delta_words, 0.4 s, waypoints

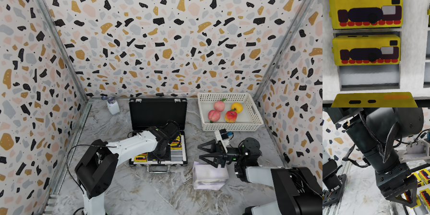R 169 677 364, -100 0 8, 8 35 93, 59. L -8 804 407, 0 98 21, 100 0 0, 60. Camera 873, 0 74 67, 100 0 0

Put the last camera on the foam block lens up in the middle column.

R up 1 tipaway 0 open 1 L left 3 down 3 near 2 tipnear 1 tipleft 1 close 13
